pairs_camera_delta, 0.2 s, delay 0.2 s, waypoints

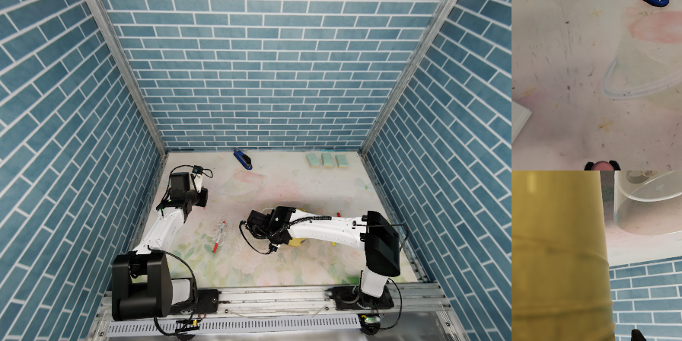R 118 172 807, 29 -12 95, -90 -36 23, 33. L -218 86 864, 15 -12 98, 98 18 -13, 10. Camera 876, 1 -64 -77

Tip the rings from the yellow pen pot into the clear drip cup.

R: position x=+0 y=-4 z=-36 rotation rx=-8.0 ry=-3.2 rz=+8.6 grip=+1 | L: position x=+0 y=+0 z=+1 rotation rx=-0.3 ry=-0.2 rz=-0.3 grip=-10
